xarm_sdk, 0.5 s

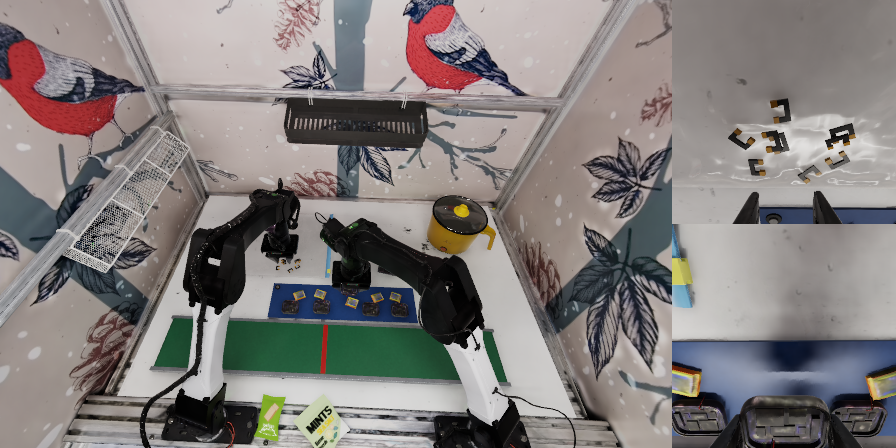R 332 -4 56, 1 1 -100, -1 -100 -1, 49. L 425 203 46, -2 0 -100, 0 -100 0, 34. Camera -82 29 809, 66 2 -75, 4 -100 1
right.set_servo_cartesian([332.1, -4.1, 55.5, -179.6, -0.6, -0.6])
right.set_gripper_position(452)
left.set_servo_cartesian([424.7, 203.2, 46.3, -179.8, 0.9, 0.3])
left.set_gripper_position(315)

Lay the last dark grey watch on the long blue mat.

right.set_servo_cartesian([332.1, 3.5, 31.1, -180.7, 0.5, -0.4])
right.set_gripper_position(353)
left.set_servo_cartesian([424.7, 203.2, 46.4, -179.8, 0.9, 0.3])
left.set_gripper_position(314)
